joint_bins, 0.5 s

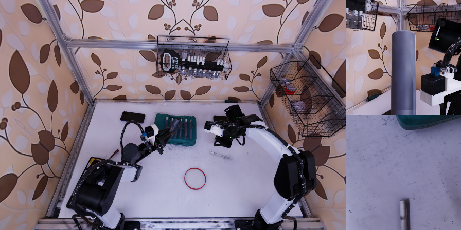R joints 15 102 82 -55 -17 -49, 361 -155 123, 16 35 -92, 91 -40 1, 21. L joints -19 94 28 84 36 -12, 334 79 254, 51 -82 25, -85 -53 1, 13. Camera -107 92 909, 63 -3 -77, -2 -100 3

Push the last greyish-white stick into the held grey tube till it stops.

125 135 131 121 141 119 60 128 128 128 128 128 128 1
